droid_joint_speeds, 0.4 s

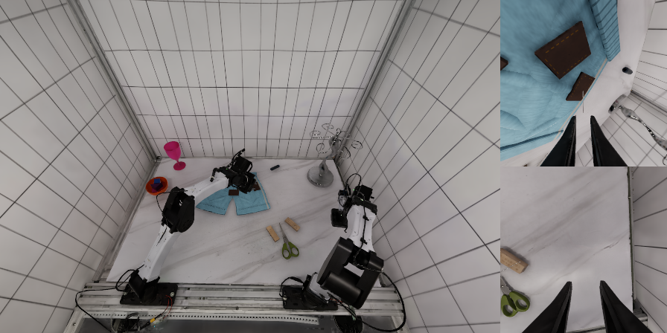R joints -32 80 60 -52 -4 -24, 261 -454 112, 29 -10 -95, -13 -99 6, 38. L joints -37 143 124 -35 10 -96, 483 -90 63, 36 -49 -80, 72 -40 57, 17. Camera -124 -89 880, 67 2 -74, 2 -100 -1

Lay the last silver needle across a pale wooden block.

[0.00, 0.00, 0.00, 0.00, 0.00, 0.00, 0.58, -0.01, 0.24, 0.29, -0.07, 0.03, 0.05, 0.80]
